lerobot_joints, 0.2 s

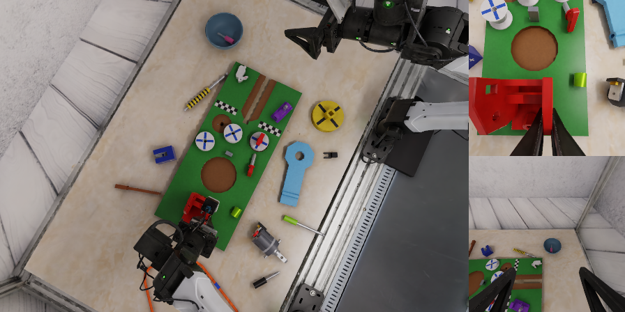R joints 0 62 62 -25 1 0, 360 -311 316, 91 -3 -42, -3 -100 1, 93. L joints -8 110 78 -53 30 80, 353 169 76, 0 -51 -86, -100 -1 0, 8. Camera 318 72 845, 6 -12 -99, -89 -46 0
{"right_j1.pos": -0.2, "right_j2.pos": 62.2, "right_j3.pos": 61.9, "right_j4.pos": -24.8, "right_j5.pos": 1.2, "right_j6.pos": -0.2, "right_grip.pos": 100, "left_j1.pos": -8.4, "left_j2.pos": 109.8, "left_j3.pos": 78.1, "left_j4.pos": -53.5, "left_j5.pos": 30.2, "left_j6.pos": 79.5, "left_grip.pos": 9}

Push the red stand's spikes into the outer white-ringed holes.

{"right_j1.pos": -0.2, "right_j2.pos": 62.2, "right_j3.pos": 61.9, "right_j4.pos": -24.8, "right_j5.pos": 1.2, "right_j6.pos": -0.2, "right_grip.pos": 100, "left_j1.pos": -7.6, "left_j2.pos": 110.4, "left_j3.pos": 76.8, "left_j4.pos": -52.5, "left_j5.pos": 29.4, "left_j6.pos": 80.3, "left_grip.pos": 0}
